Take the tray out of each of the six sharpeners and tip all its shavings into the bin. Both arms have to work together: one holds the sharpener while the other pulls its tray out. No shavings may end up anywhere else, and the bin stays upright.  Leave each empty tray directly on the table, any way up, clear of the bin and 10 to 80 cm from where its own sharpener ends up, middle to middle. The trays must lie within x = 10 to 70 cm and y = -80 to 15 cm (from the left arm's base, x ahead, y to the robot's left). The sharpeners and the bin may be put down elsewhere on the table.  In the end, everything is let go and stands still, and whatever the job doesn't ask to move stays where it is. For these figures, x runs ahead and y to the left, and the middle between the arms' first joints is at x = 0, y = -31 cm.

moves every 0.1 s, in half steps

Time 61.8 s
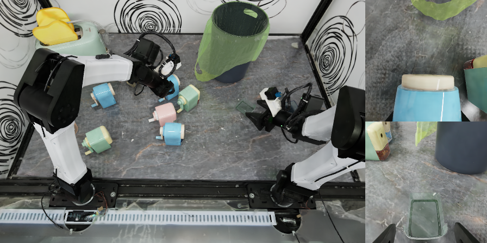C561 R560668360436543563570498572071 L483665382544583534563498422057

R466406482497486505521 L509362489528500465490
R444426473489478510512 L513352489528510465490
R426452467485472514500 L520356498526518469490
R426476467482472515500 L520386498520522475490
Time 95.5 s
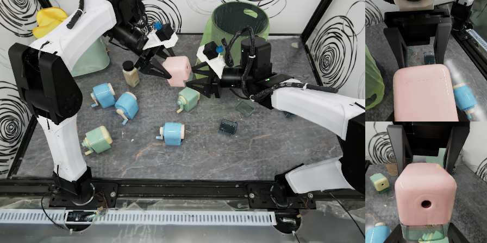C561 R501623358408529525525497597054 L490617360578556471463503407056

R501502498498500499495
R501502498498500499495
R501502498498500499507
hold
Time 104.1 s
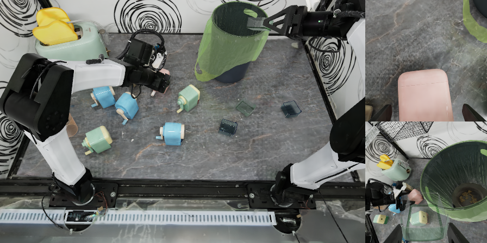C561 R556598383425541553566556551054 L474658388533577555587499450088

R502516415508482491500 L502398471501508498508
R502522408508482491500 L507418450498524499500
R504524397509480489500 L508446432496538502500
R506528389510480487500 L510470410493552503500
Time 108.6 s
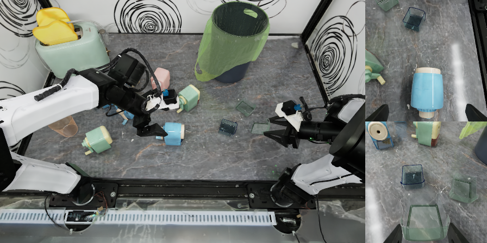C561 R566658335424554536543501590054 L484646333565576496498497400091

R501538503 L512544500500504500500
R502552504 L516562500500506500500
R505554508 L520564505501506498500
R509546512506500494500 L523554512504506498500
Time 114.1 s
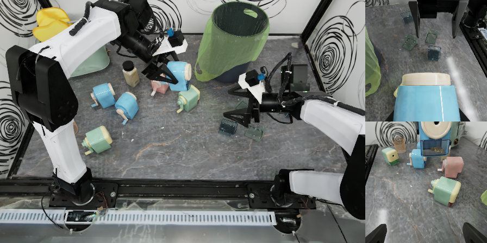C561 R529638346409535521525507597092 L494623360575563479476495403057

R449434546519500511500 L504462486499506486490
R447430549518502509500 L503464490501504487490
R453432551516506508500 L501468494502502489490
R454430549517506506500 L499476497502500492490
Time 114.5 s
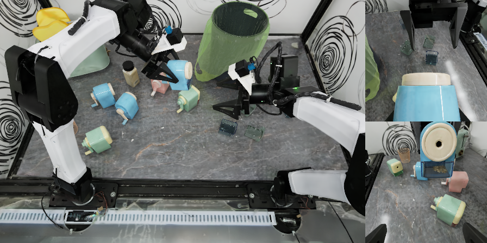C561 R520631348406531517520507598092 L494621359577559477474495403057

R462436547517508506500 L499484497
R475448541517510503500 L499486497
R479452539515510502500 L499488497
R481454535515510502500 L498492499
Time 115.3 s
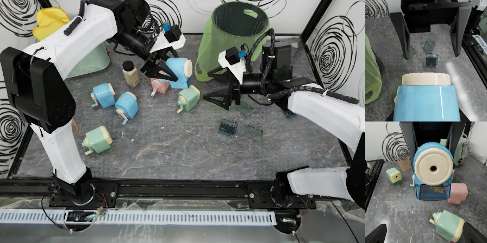C561 R513625351406530517520507598092 L494618359579558477474497403057

R486458531518508501500 L500506500
R487462529515508502500 L500506500
R492466525515510502500 L500506500
R495470523513510501500 L500504500
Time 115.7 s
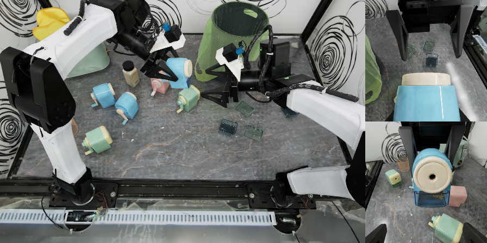C561 R511623352406530517520507598092 L494618359579558477474497403057

R497472524515508502500 L500504500
R498470522515508502500 L500504500
R498470522515508502500 L500504500
R498470522515508502500 L500504500
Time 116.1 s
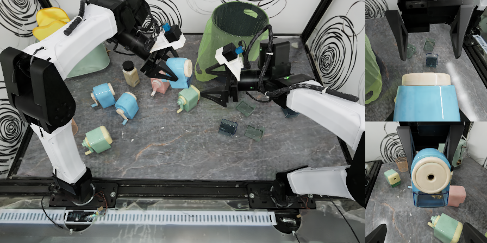C561 R511623353406530518521506598092 L494618359579558477474497403057

R498472520515506502500 L500504500
R498476515512504503500 L500504500
R498482508510502503500 L500504500
R498490503 L500504500
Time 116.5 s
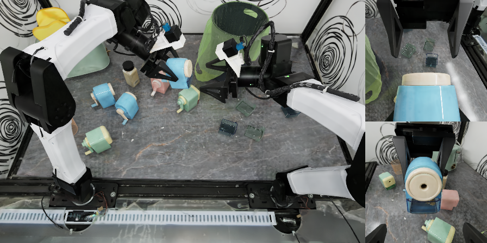C561 R511620356407528522523501597092 L494618359579558477474497403057

R500494500
hold
R502502497
R502502497
R500502496
R500502496
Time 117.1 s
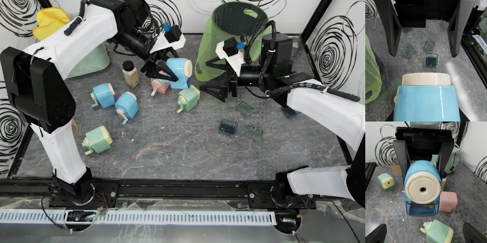C561 R511619356406527523523500597092 L494618359579558477475497403057

R502504497
R501504498
R501506498
R499506497
R499506497
R501506498
R501506498
R499506497
R499506497
R501504498
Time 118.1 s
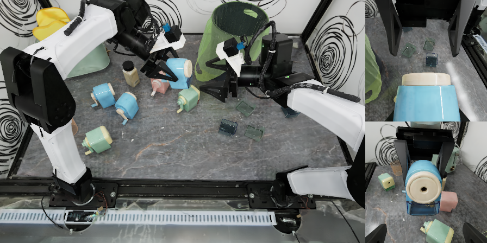C561 R511619355406527523523500597092 L494618359578558477475497403057

hold
hold
R486512501497498501495
R475522503496498502495
R468526506495496504494
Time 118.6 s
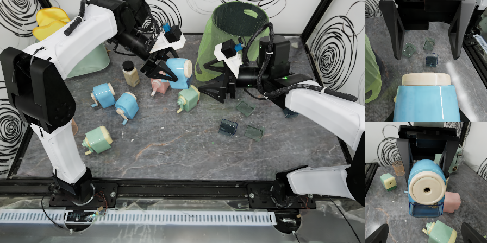C561 R509621355406527520521502598087 L494618359578558478475497403057

R477522512498500503494
R481510516501502503494
R481502516503504502494
R478504517503504502494
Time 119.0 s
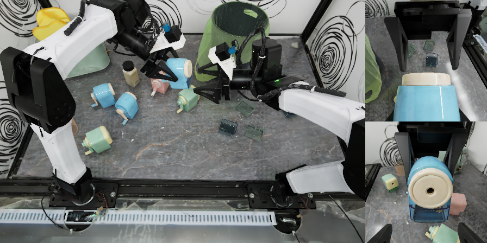C561 R506623355405526518519503598078 L494618359578558478475497403057

R478506517502504501494
R481506516503504499494
R481506516503504499494
R482506517503506499495
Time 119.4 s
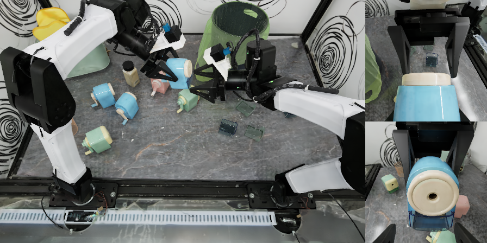C561 R503624355405525517519504598070 L494618359578558478475497403057

R487502518503506499500
R492500516503506499500
R496498514
R496498514
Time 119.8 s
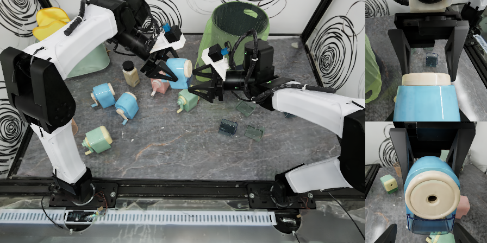C561 R502625355405526518519504598069 L494618359578558478475497403057

R496498514
R496498514
R497498512
R498494508
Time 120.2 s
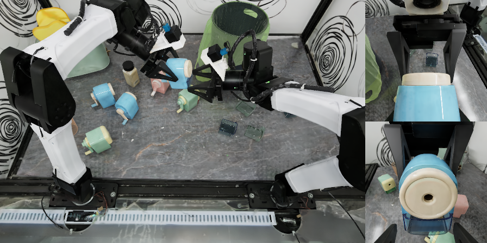C561 R502626357405526519521504598069 L494618359578558478475497403057

R499492506
R498492503
R498492503
R499494502
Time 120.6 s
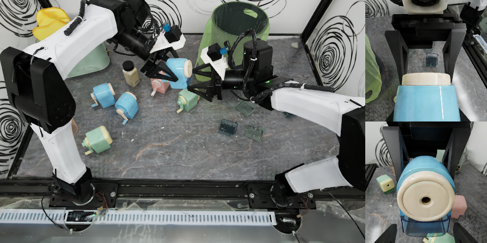C561 R502625357406526520522503598069 L494618359578558478475497403057

R499496502
hold
hold
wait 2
R501500498500500500495
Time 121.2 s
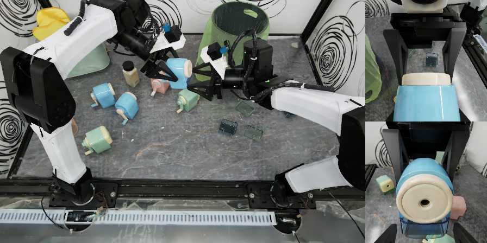C561 R502624357405526520522502598068 L494618359578558478475497403057

R501500498500500500495
R501500498500500500494
R501500498500500500494
R501500498500500500494
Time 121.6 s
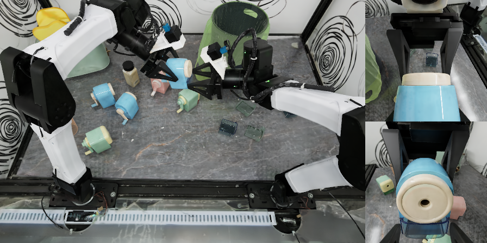C561 R502624357405526520522502598059 L494618359578558478475497403057

R501500498500500500494
R501500498500500500494
R501500498500500500494
R501500498500500500494
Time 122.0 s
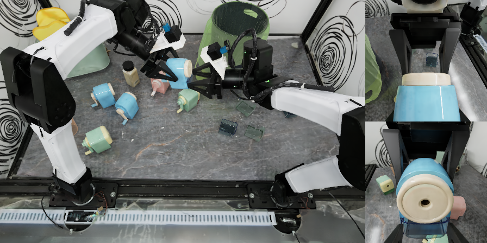C561 R502624357405526520522502598053 L494618359578558478475497403057

R501500498500500500495
R501500498500500500495
R501500498500500500507
hold
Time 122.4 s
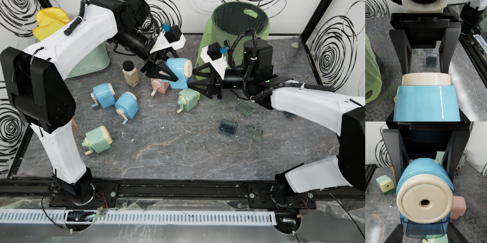C561 R502624357405526520522502598053 L494618359578558478475497403057

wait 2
R508496495
R515490490499502497500
R527486486500504496500
R537484481500504496500
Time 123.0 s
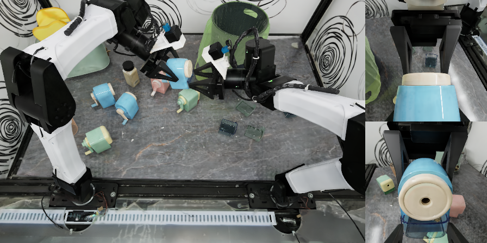C561 R503623356406527522523503597053 L495618358579557477474496403057

R544484482
R548486482 L494506506
R549490485 L493508508
R552490484 L492508505501498505490
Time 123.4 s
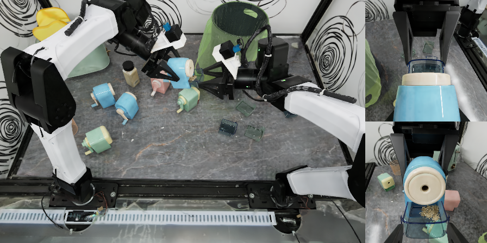C561 R510621355407528523525502597053 L495617358580556477474497404057

R554490484 L492508505
R558490481 L493506503
R567480487497498501500 L495502501
R571472487 L502498497
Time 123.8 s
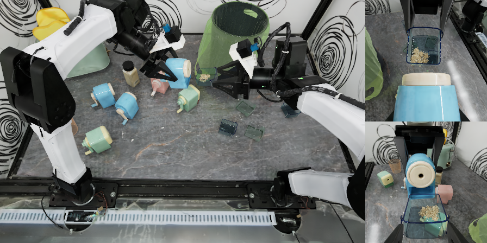C561 R521619355408528526528502596053 L493619360577560479476497403057

R558456509492502502500 L500500488498500496490
R541444525486506503500 L493506484499498497490
R528444538481510505500 L487512478498496499490
R527450549475514506500 L480506476504492498490
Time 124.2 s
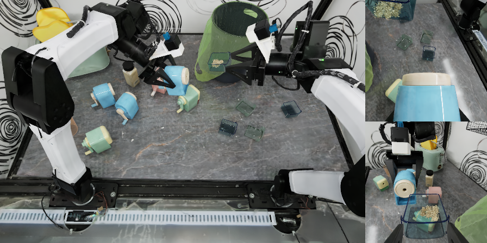C561 R528608361409528531533503594053 L491625357576561476477491403057

R529456557471518506500 L474498477510488499490
R528456559468520506500 L470498477510486499490
R521474543475516503500 L483490490511488497490
R524478545475518503500 L479500488510488499490
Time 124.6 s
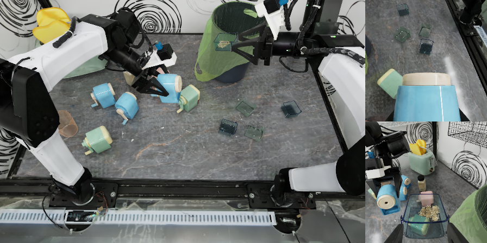C561 R531600369411528536541512591053 L486628352575563481482492402057

R528480554472522504500 L474512482509484501490
R527480556475520503500 L474514482506486501490
R530480563475522503500 L469514479508482502490
R532486564475522503500 L466516482511482502490
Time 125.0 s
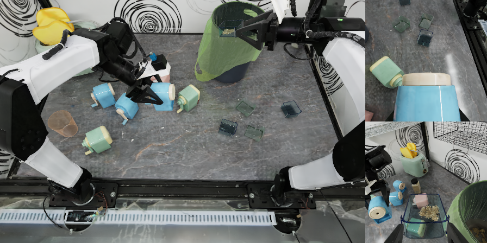C561 R535595377414530542548520585053 L481633347574566486489492401057

R536490576472524504500 L457530471509478505490
R540496580472526504500 L454530472509478505490
R541504583472526504500 L454532475509476505490
R541510583472526504500 L456532476510476506490
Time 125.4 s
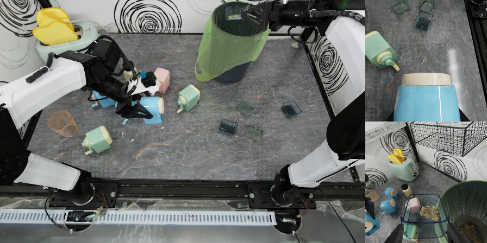C561 R540592390419533548557529577053 L472641340571570494500491400057

R542514584473526502500 L456536476509476508490
R542516584475526503500 L456538476509476508490
R539516575476522504500 L459544482509476508490
R534518563477520503500 L463548484509476508490
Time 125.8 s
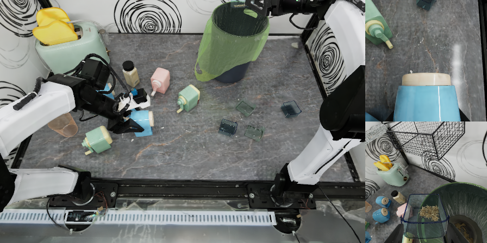C561 R545592402424536554564537567053 L464650333566575502512492401057

R525516541483514501500 L478530498509482505490
R517516522461522521500 L489530510510484503490
R513516510445528537500 L499528518511484502490
R510514506435532545500 L500536516510484503490
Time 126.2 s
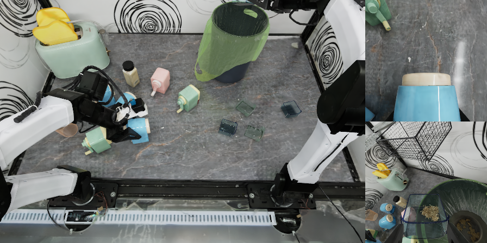C561 R546592405425537555566553554053 L461657331562578507520493402057

R512514507444528539500 L502524515509488501490
R509512508427538551500 L506512520511490497490
R511512509408546566500 L511506521512494496490
R509512508390556581500 L510508518509496496490
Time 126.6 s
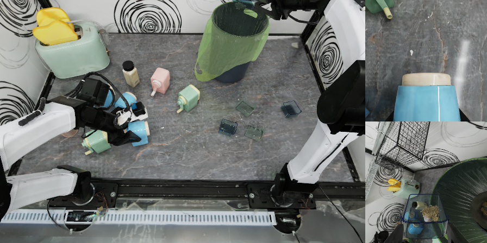C561 R546592404425537555558578526053 L460661331560579510525494403057

R509510508382560587500 L512506514509498496490
R508510510377564591500 L511508513509500496490
R510510511376564593500 L510510511507500497490
R510508511376564593500 L510512511507500497490
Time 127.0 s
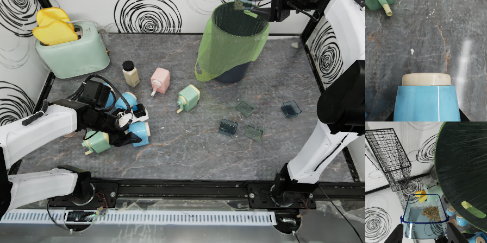C561 R546592404425537555518591464053 L460664332560579512525495403057

R510508511376564593500 L510510511507500497490
R510508511409548569500 L509508508505500496490
R510508511442530542500 L507508504
R510508511470516522500 L506508501
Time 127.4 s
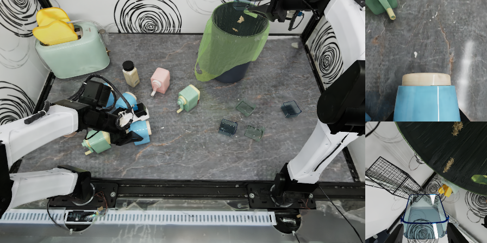C561 R546592404426536556474562426053 L461664333561578514525497403057

R510508511485510510500 L505506499
R510510511525488478500 L504506498
R510510511563470450500 L504506498
R508508510594454426500 L502506497
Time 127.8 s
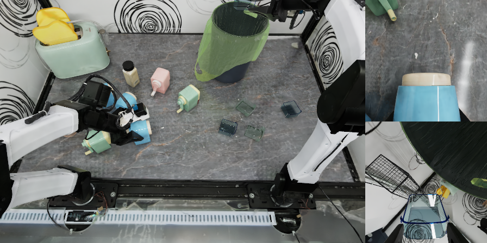C561 R546592405426536556484571432053 L461664334562577514525498403057

R506508509610446415500 L502506497
R506508509619440408500 L500506496
R506508509624438404500 L498506496
R506508509626436401500 L498506496
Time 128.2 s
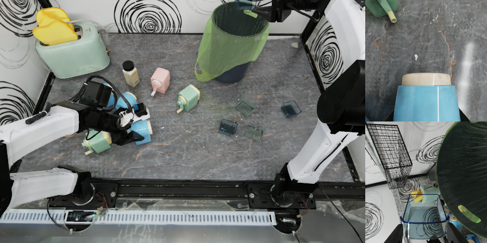C561 R546592404425537555525593472053 L462664334563577514525498403057

R506508509626436401500 L498506496
R506508509594454426500 L498506496
R506508509560470452500 L496506495
R506508509532484475500 L496506495
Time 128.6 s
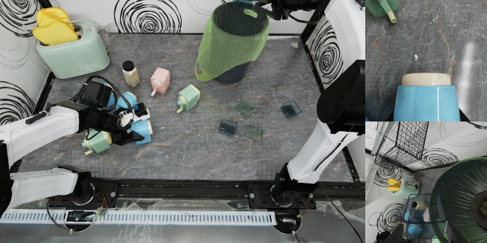C561 R546593404425538555558577527053 L462664334563577514525498403057

R506508509518492485500 L496506495
R506508509511496490500 L496506495
R505508508507498492500 L496506495
R505508508505498496500 L496506495
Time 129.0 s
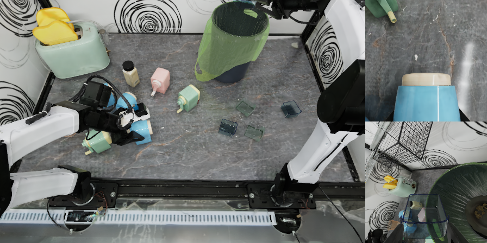C561 R547593405426538555561572532053 L462664334563577514525498403057

R503506507 L496506495
R502502504 L496506495
L496506495
R500496500 L496506495
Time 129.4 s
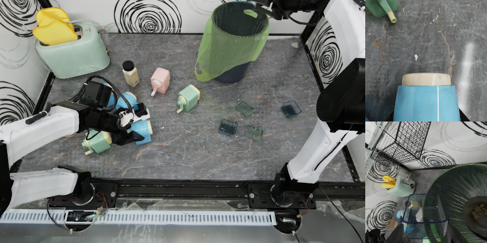C561 R547594405426539555562571533053 L462664334563577514525498403057

R500496500 L496506495
L496506495
L496506495
L496506495
R508500484501500498500 L496506495498500503523
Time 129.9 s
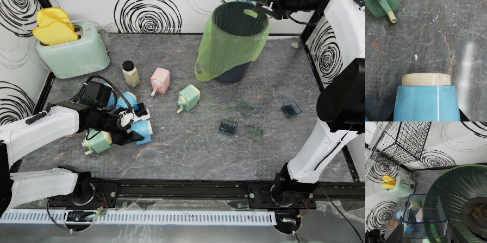C561 R547594406426538555562571533053 L462664334562577514525498403059

R516504470503502495500 L496504495498500503523
R529510445506502490500 L498502496499500502517
R534508420510502487500 L501490505
R538498411515500483500 L504460509
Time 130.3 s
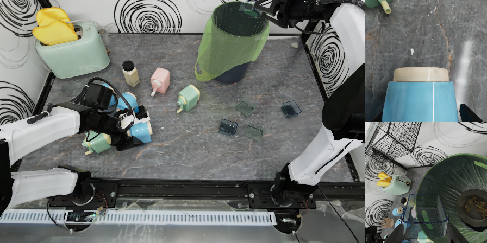C561 R553598399429541557565569532053 L461666332560579512526495403078

R537496408519500481500 L504434509
R531502418516498482500 L508404514507500497500
R524514426509496485500 L512390519507500497500
R522518434506496487500 L512394512
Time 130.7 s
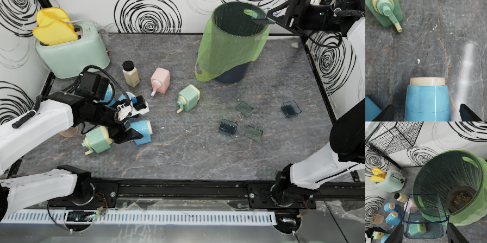C561 R559596389433541562572559537053 L462654334561578515525499403078

R523522427505496489500 L526414518497490498515
R524524418505496489500 L539430528497480498515
R516516428503496490500 L537450527497480498508
R513514424506494490500 L541462544498474499500
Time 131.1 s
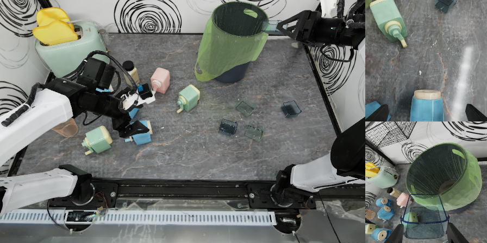C561 R566598380438543565576553538053 L467645336560578516529497404092

R516518419506494490500 L548466560502470497500
R524528407505496489500 L562464575506468494500
R526526403506496487500 L566458584510464492500
R521530403507494485500 L569452591512462491500
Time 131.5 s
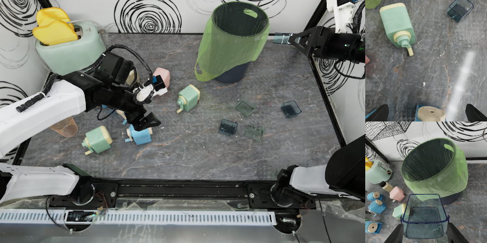C561 R573600369443545569581543539053 L476645342556580520540495409092

R519536404506492487500 L571450592514462492500
R515546406506490487500 L572448590512462491500
R511552408507490488500 L570450589513462489500
R506558413507490488500 L568456588513460489500
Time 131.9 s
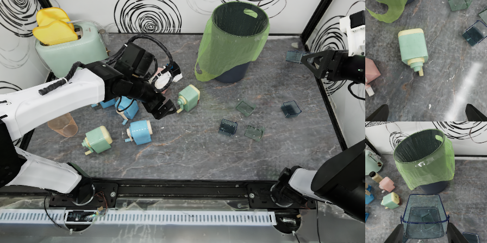C561 R581606357450547572586533539053 L486642352552580529553496415092

R501560417509490489500 L569462586513458489500
R498566426512490488500 L568478585512464491500
R495572431512490488500 L564492583513470489500
R489576442512490488500 L547504568513480489500
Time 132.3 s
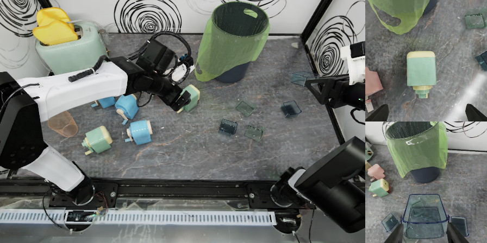C561 R586616348454548575589523539053 L494644360547581536563498423092

R488576451513490489500 L535508554512486488500
R485578458513490489500 L526492542512492488500
R486580466515492490500 L522480532512494488500
R487580471516494489500 L518478525511496490500
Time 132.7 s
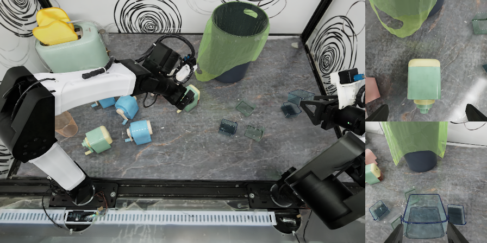C561 R588631341457549576590514541053 L497648364546580539567498425092

R489578475517494487500 L514478523510496492500
R492576479518496485500 L514480520510496492500
R493572481518496485500 L512480519509498494500
R489552487515496490500 L511482516509498494500
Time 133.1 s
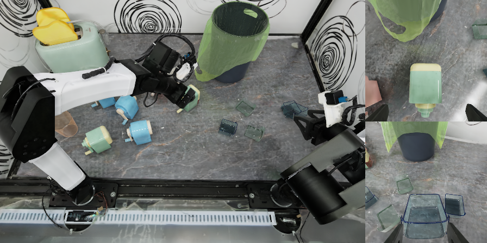C561 R589644338462548579591503542053 L498647365547578541567498426092

R489542491512496496500 L509488512505498496500
R487538494510496503500 L506490509
R482542491506496509500 L504492505
R480538490504496509500 L503492502
